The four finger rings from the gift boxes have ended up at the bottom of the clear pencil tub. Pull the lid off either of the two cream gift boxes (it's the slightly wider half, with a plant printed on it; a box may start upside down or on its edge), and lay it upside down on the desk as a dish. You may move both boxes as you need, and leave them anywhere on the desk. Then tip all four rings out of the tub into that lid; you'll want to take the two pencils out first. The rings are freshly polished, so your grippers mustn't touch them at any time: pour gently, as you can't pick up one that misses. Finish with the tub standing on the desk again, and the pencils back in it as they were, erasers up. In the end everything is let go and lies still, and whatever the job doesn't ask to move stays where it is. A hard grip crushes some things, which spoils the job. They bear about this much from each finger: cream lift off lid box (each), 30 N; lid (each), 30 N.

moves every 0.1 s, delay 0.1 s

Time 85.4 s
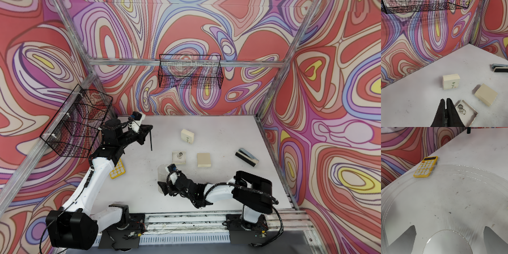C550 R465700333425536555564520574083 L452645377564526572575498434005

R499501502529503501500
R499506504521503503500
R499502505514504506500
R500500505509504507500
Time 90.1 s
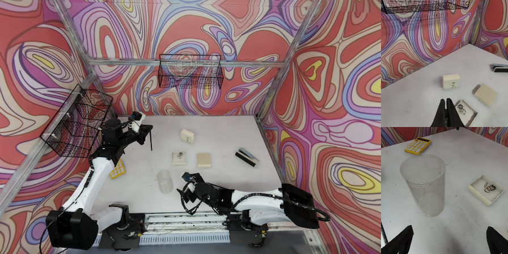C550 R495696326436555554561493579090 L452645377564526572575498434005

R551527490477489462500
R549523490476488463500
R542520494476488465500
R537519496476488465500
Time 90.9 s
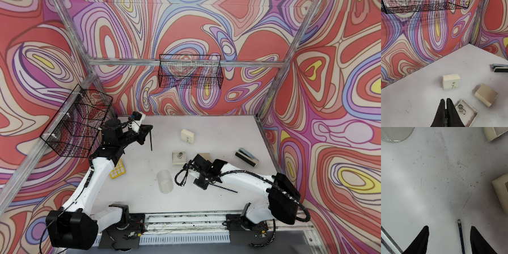C550 R514706334488598517543490590044 L452645377564526572575498434005

R532507501477491469492
R533505501478491469500
R530501497482493474500
R527498495485494479500
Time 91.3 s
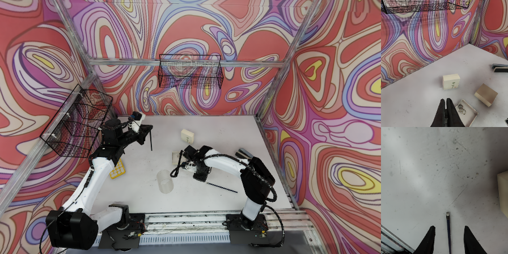C550 R518710339510599501536495593036 L452645377564526572575498434005

R523494491489496486500
R518493491492498491500
R514493490494499494500
R511493491495500495500
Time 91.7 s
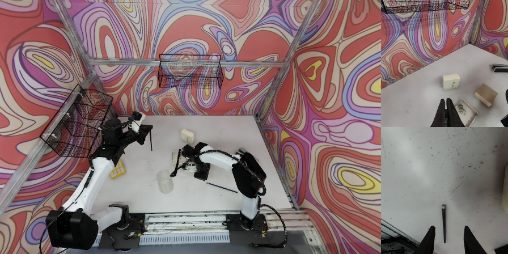C550 R522711339522597495532498595036 L452645377564526572575498434005

R510494492495500496500
R509494492495500496500
R508495494496500497500
R506496495497501498500
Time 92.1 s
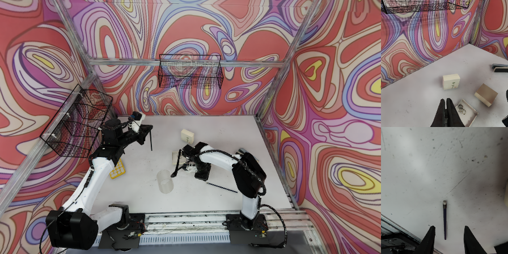C550 R523710338524597493531499595036 L452645377564526572575498434005

R504498496
R502499498
hold
hold
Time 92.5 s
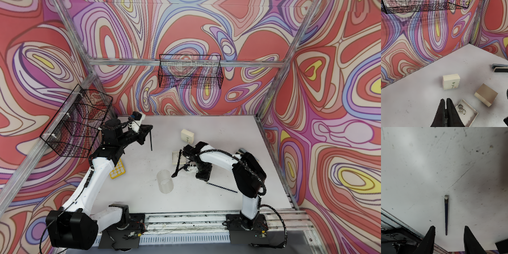C550 R525709337526596491532500595036 L452645377564526572575498434005

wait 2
R500503500 L502495495
R501506499 L505490490500502499500
R502511498500499500500 L509480480501504499500
R503517497 L513469471502507498500
R505520497 L516463466502508497500
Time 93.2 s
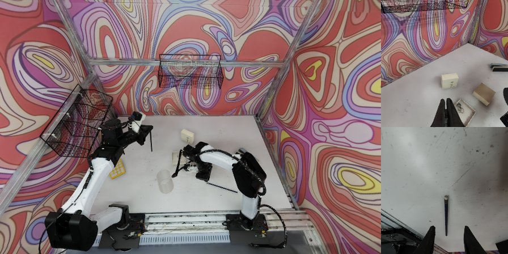C550 R525710337526596491532500595036 L454643375565526571574498433005

R504522497 L517465463501509497500
R504523498 L518471462499510497500
R504524498501498501500 L518475462498510497500
R502519499 L513484471497508497500
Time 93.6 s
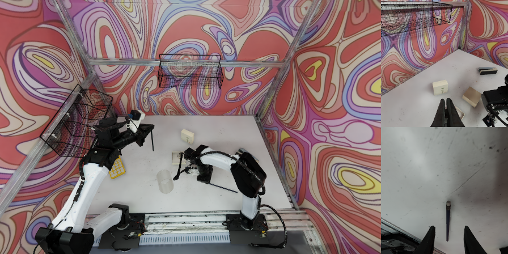C550 R527715336526596491531501595036 L459631365571522567569500427005

R502518500 L515493467497508497500
R501517501 L517501463497509497500
R503519499 L520504458498511497500
R503517498 L517511461498510497500
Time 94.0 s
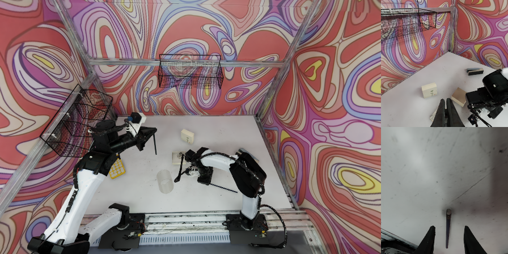C550 R527719336525596492530500595036 L464626355577519560562499421005

R503515499 L514517468496508498500
R502512499 L513520475496506498500
R503511499 L511516481497505498500
R503510498 L507513485498503498500
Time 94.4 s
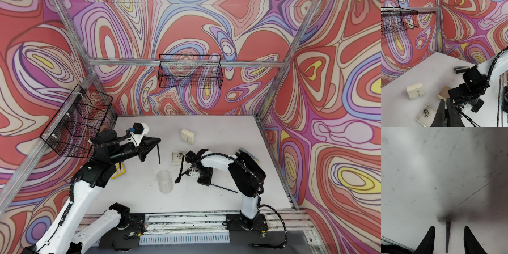C550 R527721336525597492530500595036 L470630343584518551552497415005

R504510497 L505508490
R503509497 L503506494
R504509497 L503505495500501499500
R503509498 L503506496
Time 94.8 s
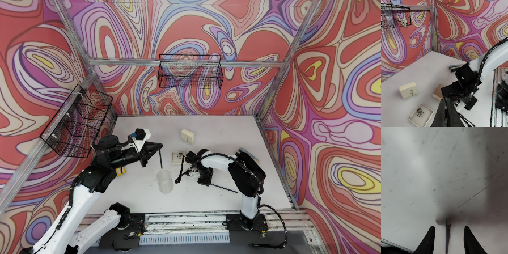C550 R527722336525597492530500595036 L471631340585517549551496414005

R504509497 L504507494499501499500
R504509497 L504507492500502499500
R504509497 L503506493
R504508497 L502505495
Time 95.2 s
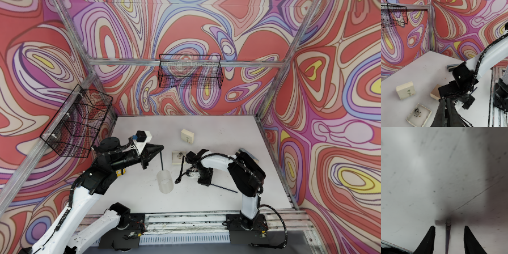C550 R527722336525597492530500595036 L472633338586517548549496413005

R503508497 L501504498
R503508497 L500504500
R503508497 L500504501
R503506498 L500504501
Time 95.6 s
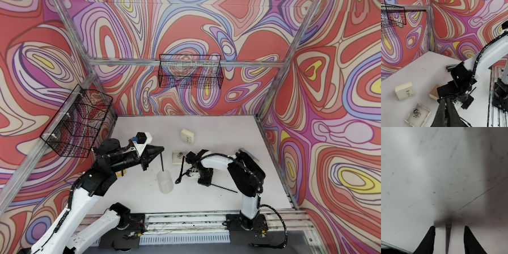C550 R528723335525596492530500595036 L472633337586517547548497413005

R501503499 L500504501
R501502500 L500503500
R500502500
R500502500
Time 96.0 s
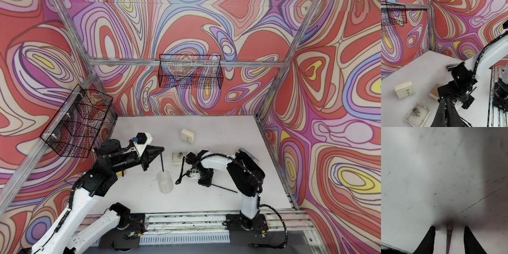C550 R528724335525596491530501595036 L472634337586517548549496413005

R500502500
R500502500
R501502500
R500502500
R500502500
R500502500
R500502500
R500502500500500500469 L501503501501501499500
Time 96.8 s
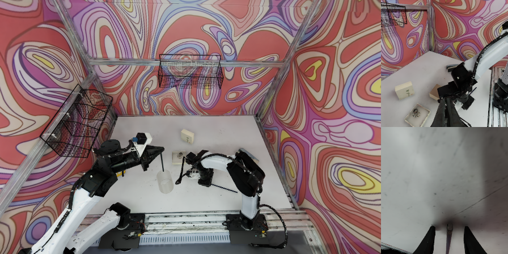C550 R528724335525596491530501595036 L472634337586516548549496413005

R500502500500500500469 L501505502503501498500
R500502499500500500486 L501519502503501499500
R500502499 L502529502
R500502499 L502538502501501500500
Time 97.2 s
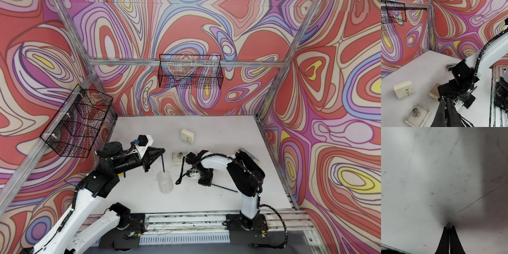C550 R528724335526596492530499595004 L473639338586516548549496413005

R500502499 L502541503501501500500
R500502499499500500507 L502541503501500501500
R500502499 L502541503501500501500
R500502499 L502539504500500501500
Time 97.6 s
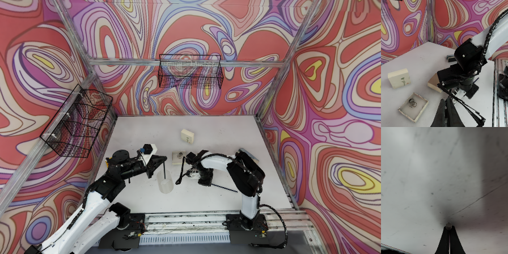C550 R528724335526596492530499595004 L473657338586521547549493413005

R500502499 L502536505499500502500
R500496499 L503531505498500503500
R500490499 L503527505497500503500
R504473496 L503527505496500504500
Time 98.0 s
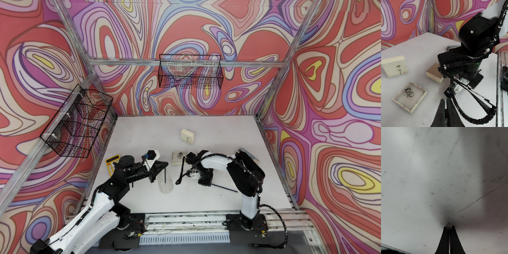C550 R528724335526596492530500596004 L474671339585526546549490414005

R509456493 L502527504495500504500
R517436487500500502500 L502521502496501504500
R522420485502500504500 L501516501497501503500
R510414483504499512500 L501508501
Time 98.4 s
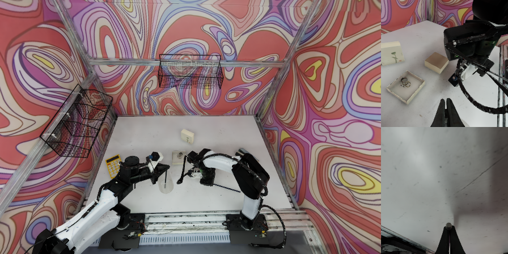C550 R532713333525597492530500595004 L474680340584534543550485415005

R497416482504497517500 L501503500
R478420482504495524500
R465421483505494530500
R457421483505493534500 L500500501501501501525
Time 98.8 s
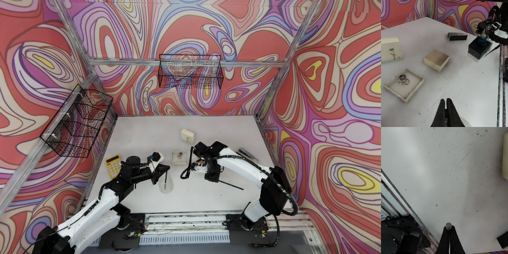C550 R527690331503600499528500596004 L474681340584534543550484415005

R453421483506493536500 L500500501501501501525
R451420483506493538500 L500500500501501501515
R449419483507493539500
R448417484508494540500 L497495498
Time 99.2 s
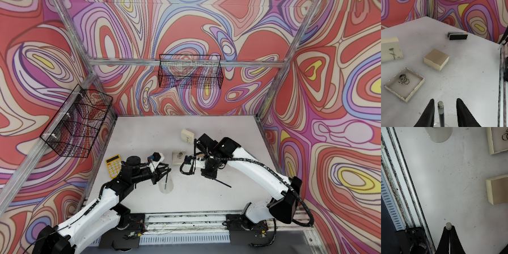C550 R513671327470595504520503598004 L474681340584534543550485414029

R446413486509495542500 L493491497
R446410488509495544500 L485481491
R446407489509496545500 L477471488
R445403489510496546500 L466468490500497499540
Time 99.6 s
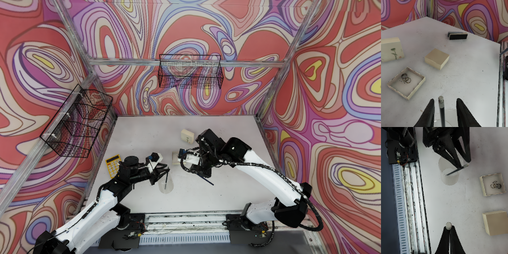C550 R497653325440579507514502599004 L470677339583533545551487415029

R445398488511495548500 L459475492498495500540
R447405491511495546500 L449492499495489501540
R449411495510496544500 L444501505493485500523
R454445502508498535500 L455506503494488499513
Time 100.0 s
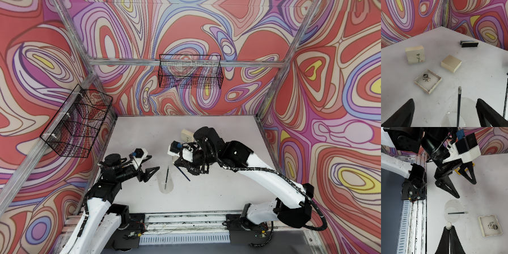C550 R480636323416553508509498600004 L452670342573532560566489425089

R456476509506498527500 L470503499496493498500
R466493511504499518500 L490499495
R473491510504500515500 L500496494498503498500
R484475504504500514500 L503495495499504499500
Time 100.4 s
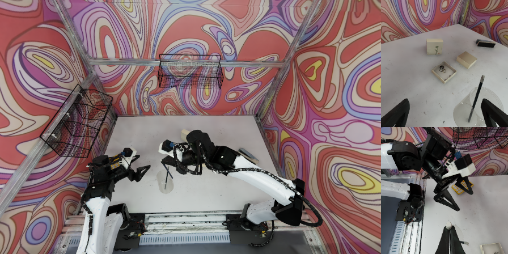C550 R470641326410544508508498600004 L444672343568534565572487431090

R492465499505500514500 L502494496
R496463497504500513500 L502495497
R498467496503500511500 L501495497
R499470496503499509500 L501496498
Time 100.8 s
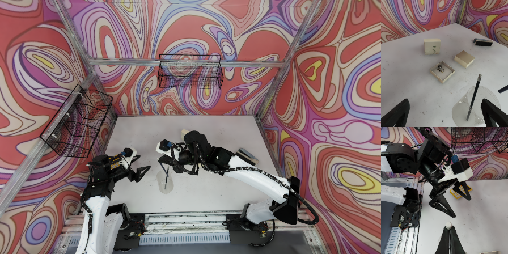C550 R467641328408539509508497600004 L445671343570534563570487430090

R500472495502499509500 L500497498
R501474495502499508500
R501476496502500507500
R502480496502500505500
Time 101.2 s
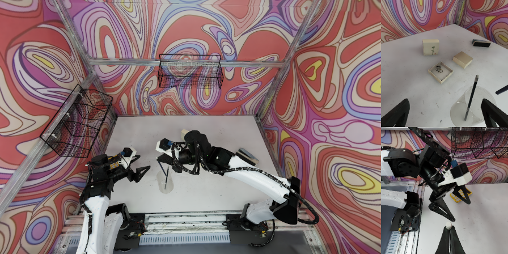C550 R467638328407536509508497600004 L445670342571533562569486429090

R502485498502500503500
R502492500
R501498501
R500502501
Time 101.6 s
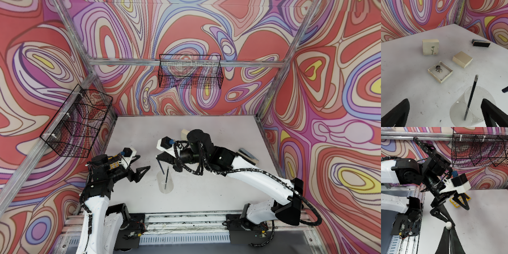C550 R467633327405531509508495600004 L445670342571534562569486429090

R500502501
R500502501
R500503501
R500503501
R500504501
R500504501
R500503501
R500503501
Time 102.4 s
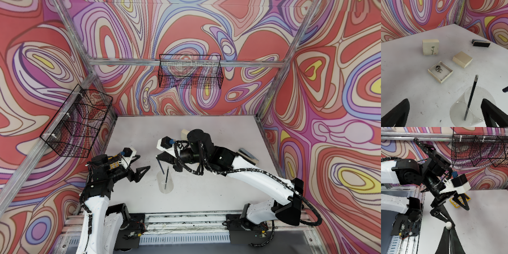C550 R467633327405531509508495600004 L445670342571534562569486429090

R500503501
R500502501
R500502501
R500502501
R493500504503500504500
R487499507506499507500
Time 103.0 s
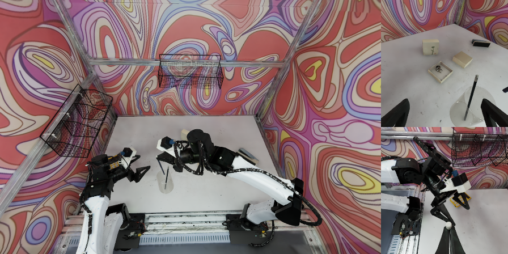C550 R467633327405531509508495600004 L445670342571534562569486429090

R482515510507499508500
R479534511508499506500
R483552508507500503500
R488554505507501503500
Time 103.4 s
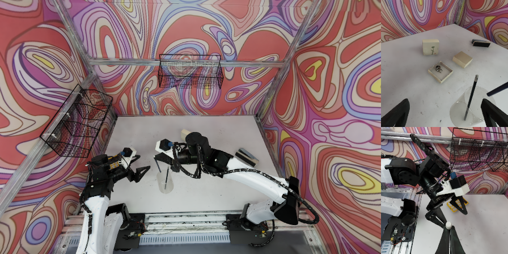C550 R463642329404527510507490599004 L445670342571534562569486429090

R493550501508501504500
R494545499509501504500
R494543499510501504500
R495543499510501503500
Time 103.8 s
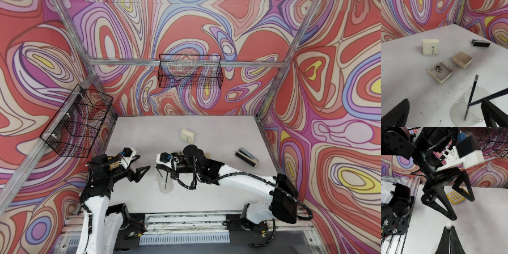C550 R462660328405528511507485599004 L445670342571534562569486429090

R495539500511501502500
R495534500512500502500
R495529499511500502500
R497529497510500501500
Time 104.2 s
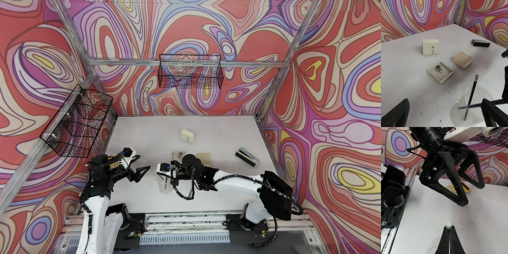C550 R461673328405529514507477597004 L445670342571534562569486429090

R499528494505499500500
R500527493502499498500
R501518495
R501511496
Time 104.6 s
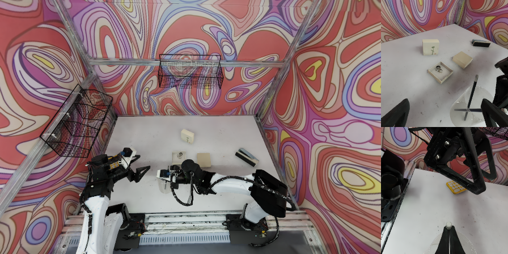C550 R461680327406530514506473596004 L445670342571533562569486429090

R501508497
R501508497
R501509497500500499526
R501509497499500499526
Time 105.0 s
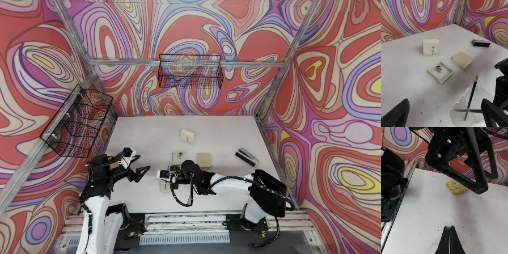C550 R461680326405529514506473596009 L445670342571533562569486429090

R501508498499500499515
R501506499
R501503500
hold
